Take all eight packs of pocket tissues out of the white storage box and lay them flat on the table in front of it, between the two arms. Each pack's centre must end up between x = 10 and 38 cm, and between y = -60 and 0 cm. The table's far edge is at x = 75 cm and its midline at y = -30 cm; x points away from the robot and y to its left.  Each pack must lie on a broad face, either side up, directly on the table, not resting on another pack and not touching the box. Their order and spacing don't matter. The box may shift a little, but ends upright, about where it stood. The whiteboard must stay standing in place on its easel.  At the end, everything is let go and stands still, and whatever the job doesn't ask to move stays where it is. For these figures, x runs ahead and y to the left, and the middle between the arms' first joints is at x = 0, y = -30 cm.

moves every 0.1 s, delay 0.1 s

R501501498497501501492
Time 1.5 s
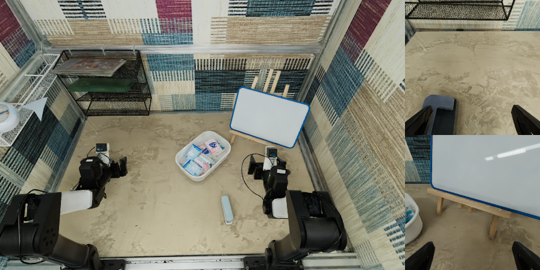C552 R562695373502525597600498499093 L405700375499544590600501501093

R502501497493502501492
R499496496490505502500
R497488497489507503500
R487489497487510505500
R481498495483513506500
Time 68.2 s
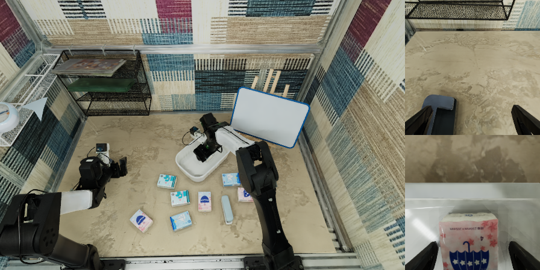C552 R502719392477594523570500572085 L405700375499544590600501501093

R499497501
R500497501
R500498501
R500498501
R500498501
R500498501
R500498501
R500498501
R500498501
R500498501500500500460
R500497501500500500460
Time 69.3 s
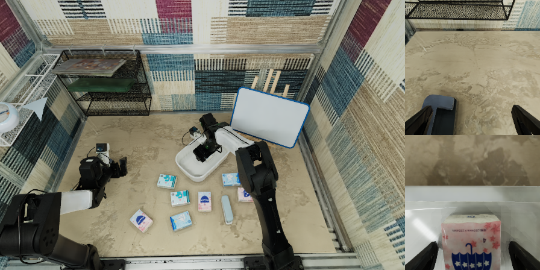C552 R501719392476594523569500572066 L405700375499544590600501501093

R500497501500500500460
R500497500500500500460
R503486495498500499460
R505474490495500497460
R504448491496500498460
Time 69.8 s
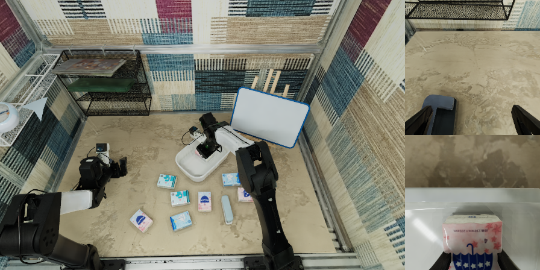C552 R502717392477595522569501572043 L405700375499544590600501501093

R503426494
R509422485501500500490
R516427474502500501490
R526454458501500500490
R530476455
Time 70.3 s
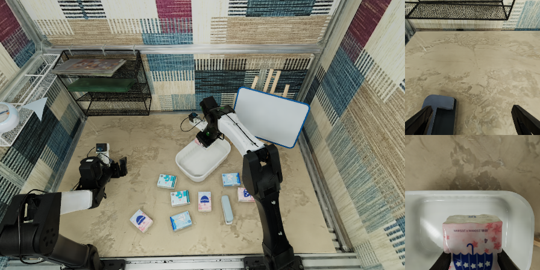C552 R502694390475594525569499572043 L405700375499544590600501501093

R534495451
R534501454
R538501451
R539497448504500502490
R541495442505499503490
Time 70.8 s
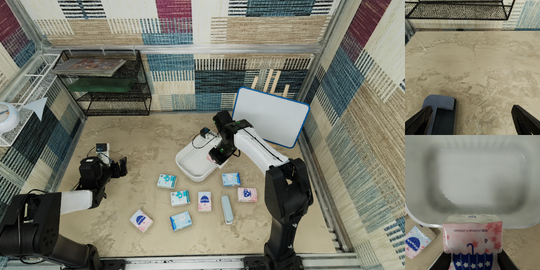C552 R518694364478596520569501572043 L405700375499544590600501501093

R543498438504499502490
R545502433502498502490
R545505430501497501490
R544507430502497501490
R544509429501497501490
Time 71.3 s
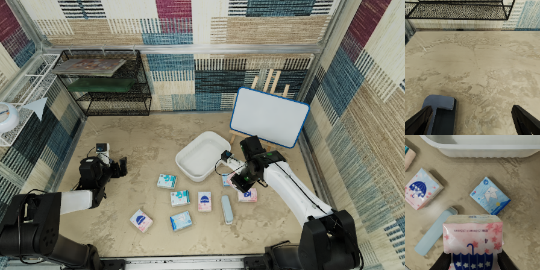C552 R537694337477594524569499572043 L405700375499544590600501501093

R537527443502498501490
R530546455502498501490
R516559471499498501490
R506557488
R499539502503498501490
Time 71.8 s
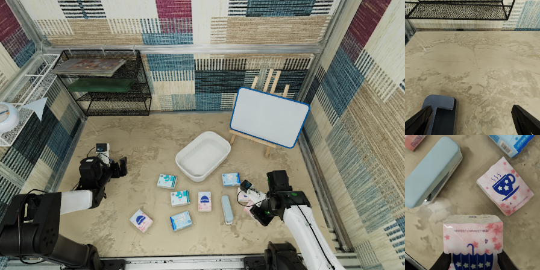C552 R549711318477595523570499571043 L405700375499544590600501501093

R497528505504499502490
R498518504503499502490
R498515501502500501490
R498511499
R498508497
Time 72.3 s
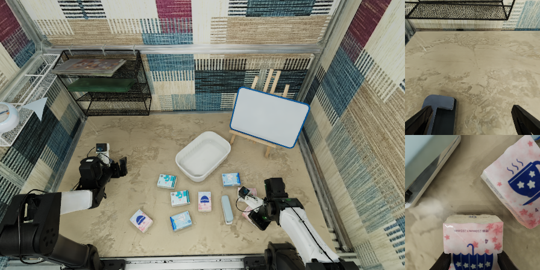C552 R549719319477594524569498572043 L405700375499544590600501501093

R499505497
R500505496
R500505495
R500505494
R500504495
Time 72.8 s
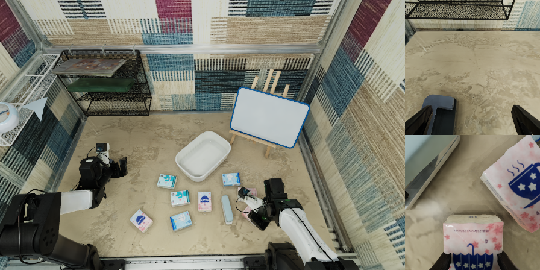C552 R549719319477594525569498572043 L405700375499544590600501501093

R500502497
hold
hold
hold
hold
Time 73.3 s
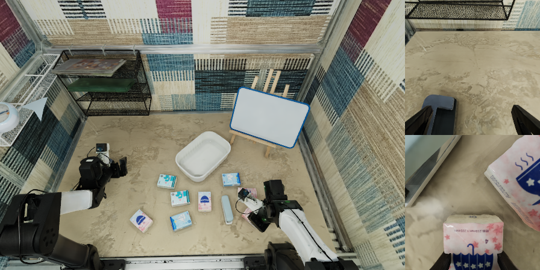C552 R549720318477594524569499572043 L405700375499544590600501501093

hold
hold
R500500500499500501540
R500499500499500500540
R500491495497500500540
R500483490495499500513
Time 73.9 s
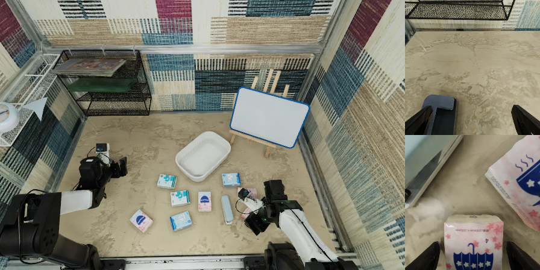C552 R548720318476594524569500572082 L405700375499544590600501501093

R505462495496502500508
R509446502497504500500
R515440509498508500500
R518443509498509500500
R516458505497508500500
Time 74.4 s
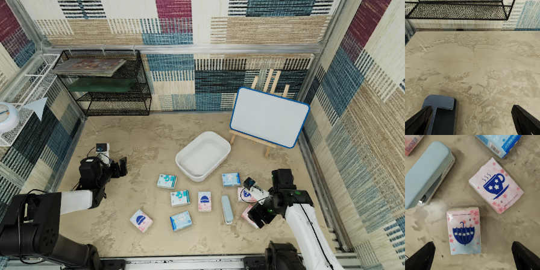C552 R552700323478593528576498565092 L405700375499544590600501501093

R513470503497505500500
R506485498497502500500
R503493497497500500500
R500496497
R501496499
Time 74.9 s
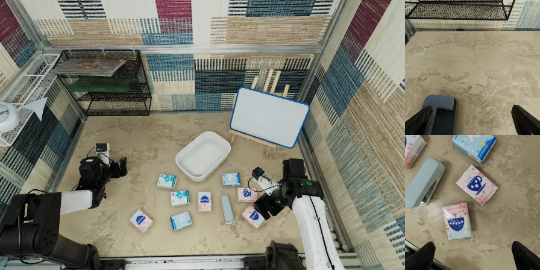C552 R555694324479594527579500561092 L405700375499544590600501501093

R501496500
R501495501
R501496501
R500497501
hold
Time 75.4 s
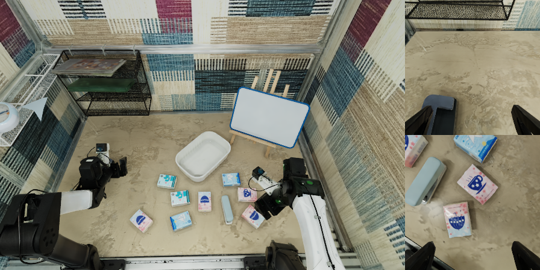C552 R556693324479594527579500561092 L405700375499544590600501501093

hold
hold
hold
hold
hold
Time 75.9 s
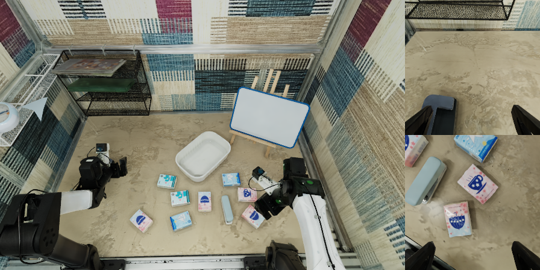C552 R556693324479594527579500561092 L405700375499544590600501501093

hold
hold
hold
hold
hold
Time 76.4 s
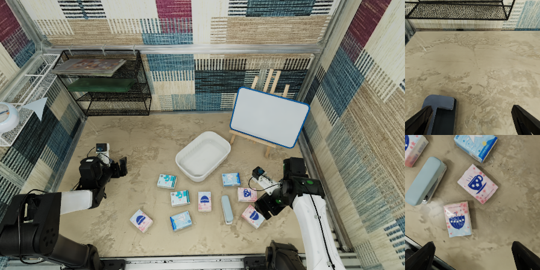C552 R556693324479594527579500561092 L405700375499544590600501501093

hold
hold
hold
hold
hold
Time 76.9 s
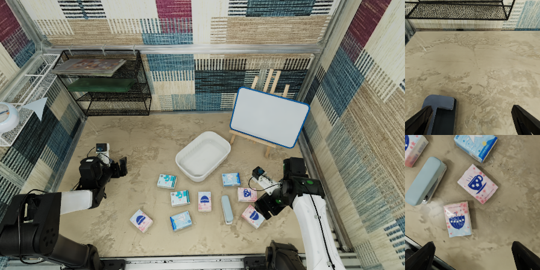C552 R556693324479594527579500561092 L405700375499544590600501501093

done
